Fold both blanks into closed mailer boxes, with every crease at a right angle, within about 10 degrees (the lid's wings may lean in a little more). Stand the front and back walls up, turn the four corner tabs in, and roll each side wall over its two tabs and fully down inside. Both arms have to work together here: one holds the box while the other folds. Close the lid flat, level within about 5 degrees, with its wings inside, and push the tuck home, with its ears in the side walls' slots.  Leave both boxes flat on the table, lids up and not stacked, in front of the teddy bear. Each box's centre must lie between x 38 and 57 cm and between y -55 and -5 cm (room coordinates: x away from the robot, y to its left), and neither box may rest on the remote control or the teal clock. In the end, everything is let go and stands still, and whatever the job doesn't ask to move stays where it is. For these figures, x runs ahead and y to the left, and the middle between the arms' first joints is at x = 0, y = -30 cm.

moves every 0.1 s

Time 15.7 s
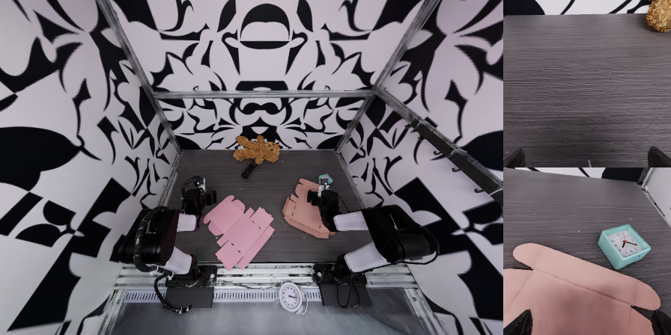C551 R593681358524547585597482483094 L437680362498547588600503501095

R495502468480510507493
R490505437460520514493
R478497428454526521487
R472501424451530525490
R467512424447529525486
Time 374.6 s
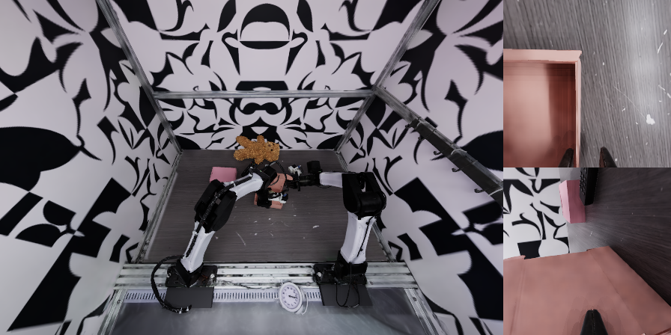C551 R540676367406532508532595494000 L523688341529595490484494402022

L517443507498470484495
L519452503491448477495
L516462496486436472492
L518466498484432470495
L521468504485433464494
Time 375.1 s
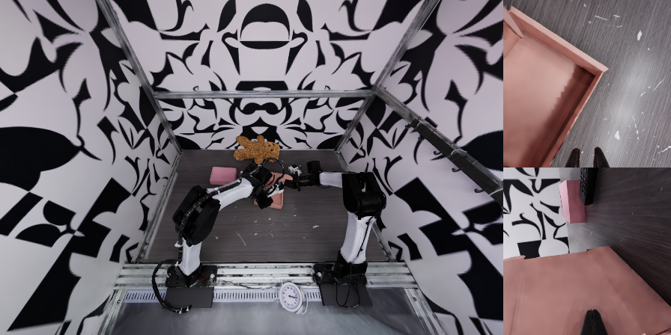C551 R540676367406532508532595494000 L523679338547588504542482411012

L525466508488434459500
L522469508489434457500
L519468512490432457500
L518464515492431455491
L516460518494430453491
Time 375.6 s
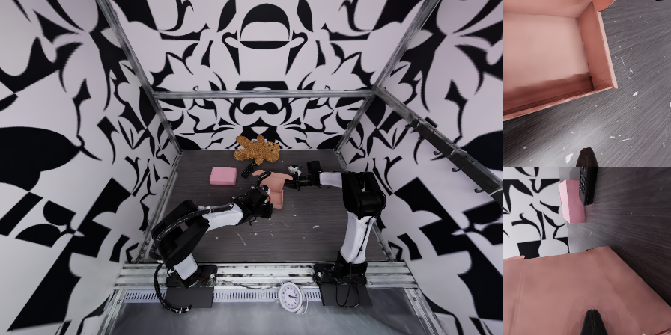C551 R540677367406532508532595493000 L525681331559573534580449470000

L515461519497431447500
L512463520500431442500
L512474515502437445500
L513487509501442449500
L513500512502463466500
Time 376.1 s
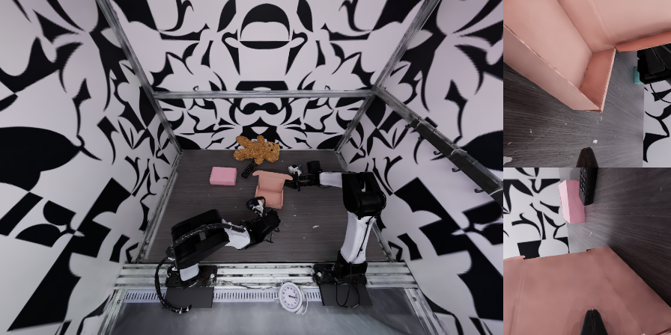C551 R540676367406532508532595494000 L531683328551549571552417521000

L511506519503482481500
L509501529504491488500
L509496533505494491500
L509492529505495492500
L510491524504497493500
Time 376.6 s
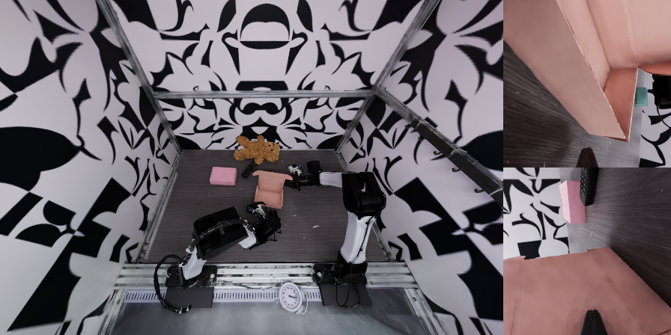C551 R540676368406532508532595494000 L531691335545546576544414526000

L509489517504498494500
L509488513504499495500
L508488509504500495500
L508488508504500496500
L508489508503499496500
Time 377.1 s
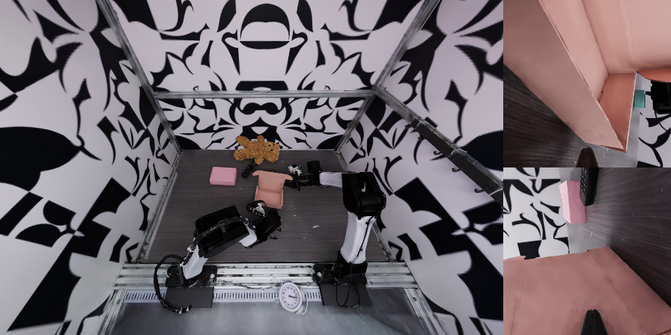C551 R540676368406532508532595494000 L532690336545545577542413526000

L507489508503499496500
L506490507503499496500
L503494505502499498500
L501498503
hold
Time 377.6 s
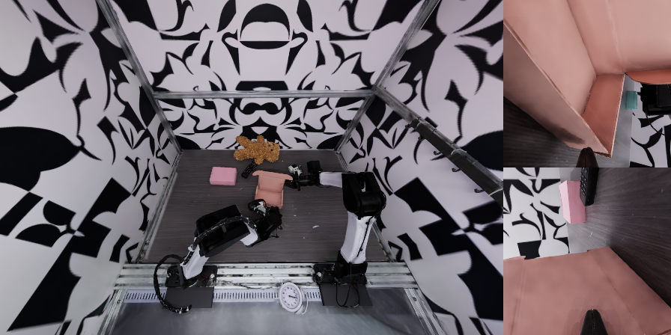C551 R540676368406532508532595494000 L534688338547542578539411524000

hold
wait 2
R512497499500498499500 L492497490500499503500
R523493498500495499500 L485494479500498507500
R539483499518491499514 L479484475503501518514
R547475495534488499508 L474473474506504527508
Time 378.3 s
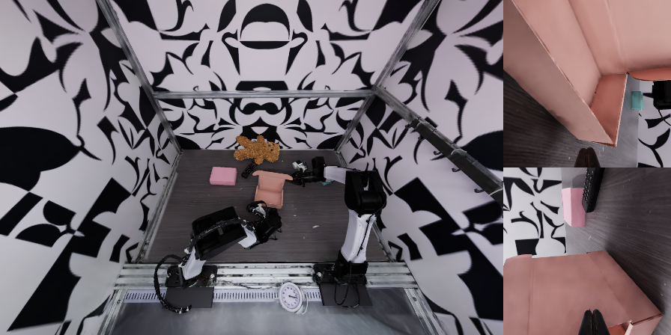C551 R549673372406534509534594506006 L531686335543544579546414523006

R542468486549484499512 L475463487512509539519
R532462482559482498505 L472465498517511550512
R518455477564481497514 L472477511519511557524
R509446476568481497510 L477481521520511558516
R501444477570481497514 L481485527520511556523
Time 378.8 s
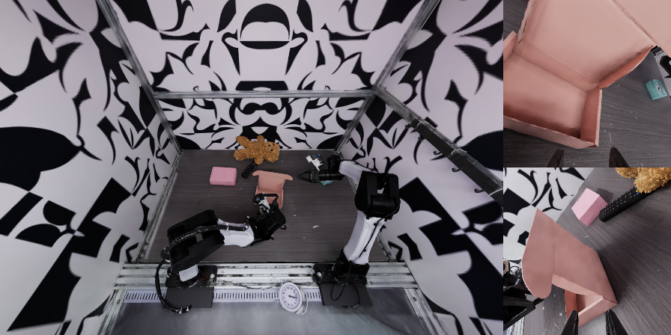C551 R561663369406532514533569565023 L527673336533545583581441500036

R497452478569482497509 L482487532520509555515
R493470487562485497513 L488497530517507549523
R490482496557487497509 L493507526514506545515
R472489505537494499505 L494510515509504532508
R455491509519499501500 L494504507505502519500
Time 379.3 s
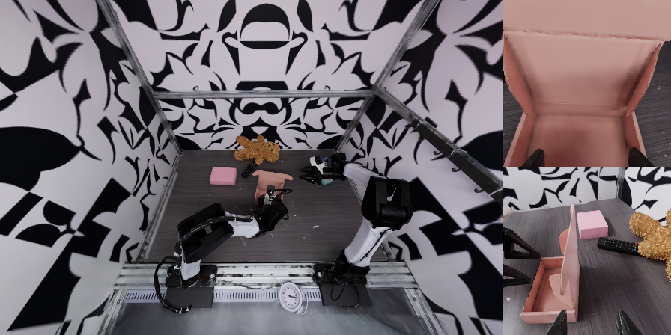C551 R558654367405526519520503598039 L524673348517542589598496483065

R440498499506498502490 L496495503504500508500
R438502495500497501490 L498493502503499503500
R462502497499500500464 L498493501
R483499501499502500470 L499494501
R498495504500504500488 L499495501
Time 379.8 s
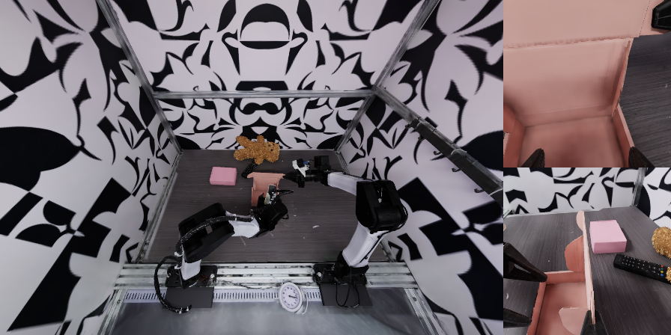C551 R540656365404524513514501599000 L523672348516540590598502482065

R501496503500504499500 L500496500
R502498500499503499500 L500498499
R501499499499503499500
R501498498
R501496498
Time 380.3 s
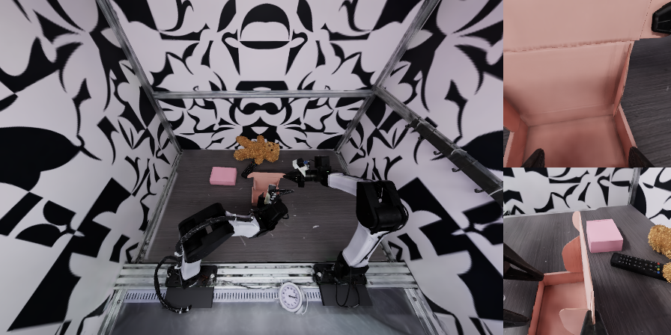C551 R540656366404524515516502599000 L523672349515539591599502483065

R500496499
R500496500
R500498500
hold
hold
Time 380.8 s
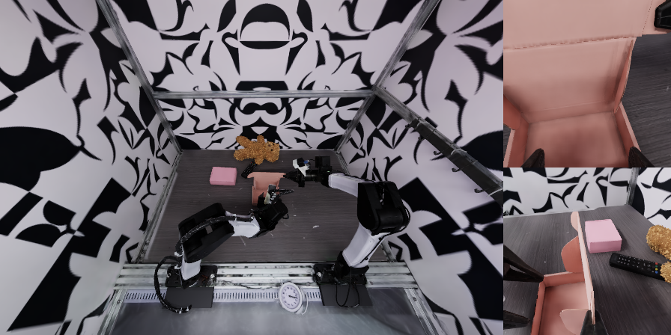C551 R540656366404525516517502599000 L523672349515539591599502483065

R500499500500499500514
R500499500500499500514
R500499500500499500511
hold
hold
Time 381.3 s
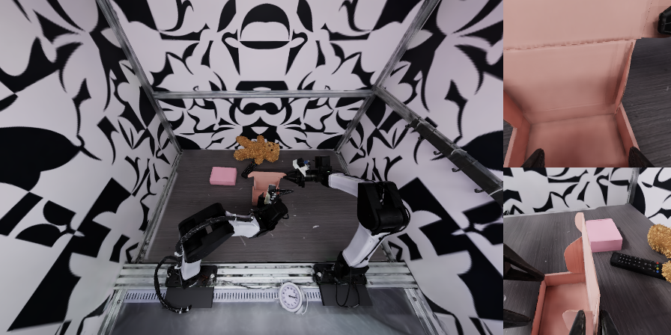C551 R540656365405525516517502599013 L523672349515539591599502483065

R500498501
R495499498499492501500 L491501508500492500500
R490501495498483501500 L482503517500484500500
R483504499498485501500 L486504522500486500500
R479515497496491501500 L490509525499491501500
